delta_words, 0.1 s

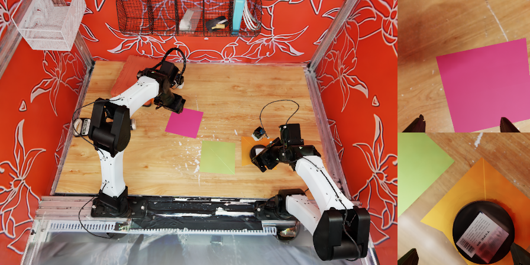R 254 866 378, -32 87 37, 76 0 65, 86. L -103 849 590, 17 96 22, 89 -5 -44, 74. Camera 937, 1 88 48, 100 -1 0

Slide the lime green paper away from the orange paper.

R left 72 away 8 tipnear 4 ccw 1 tipright 3 close 29 L left 71 up 20 near 9 tipaway 5 cw 18 close 1
